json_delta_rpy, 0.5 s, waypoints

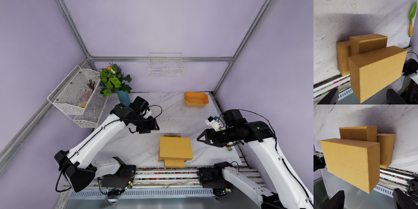R 132 -177 239, 9 58 -81, 1 -82 -58, 60. L 185 96 239, 3 -57 -82, 2 -82 57, 59. Camera -81 70 798, 63 2 -78, 4 -100 1

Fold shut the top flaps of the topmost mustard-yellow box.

{"right": {"position": {"x": -5.5, "y": 3.9, "z": 4.9}, "rotation": {"roll": 1.9, "pitch": 1.6, "yaw": 0.5}}, "left": {"position": {"x": -7.0, "y": -0.8, "z": 4.2}, "rotation": {"roll": -1.1, "pitch": 0.1, "yaw": -1.0}}}
